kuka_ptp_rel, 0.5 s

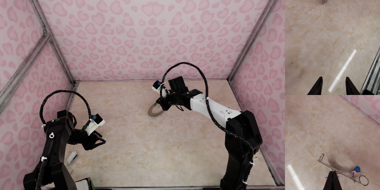R joints 28 109 86 -24 -16 -17, 433 -25 160, 44 55 -71, 77 -63 -1, 1. L joints 19 72 51 -68 42 65, 221 261 148, 22 -63 -74, -76 -59 27, 39. Camera -123 56 879, 64 1 -77, -1 -100 -1

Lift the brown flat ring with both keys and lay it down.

R: PTP_REL {A1 7.73, A2 -8.38, A3 -15.73, A4 8.82, A5 5.34, A6 5.41}
R: GRIP(0.0)
L: GRIP(39.6)
